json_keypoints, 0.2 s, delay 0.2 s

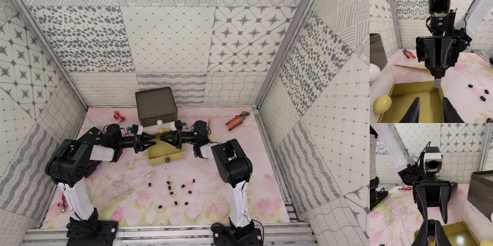R 369 38 183, -9 100 3, 99 9 -4, 11. L 370 86 155, 16 -99 -4, -99 -16 3, 31. Camera -91 -79 908, 61 2 -79, 4 -100 1
{"right": {"points": [379.4, -81.8, 179.5, 353.4, 36.3, 183.2, 384.1, 39.1, 181.8]}, "left": {"points": [350.8, 204.4, 159.8, 344.8, 81.9, 155.3, 395.5, 90.3, 153.9]}}

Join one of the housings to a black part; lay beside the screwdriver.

{"right": {"points": [348.7, -166.7, 193.5, 376.4, -51.8, 170.4, 393.0, -59.2, 162.1]}, "left": {"points": [311.1, 260.5, 173.2, 357.4, 153.4, 135.1, 398.0, 184.9, 130.9]}}
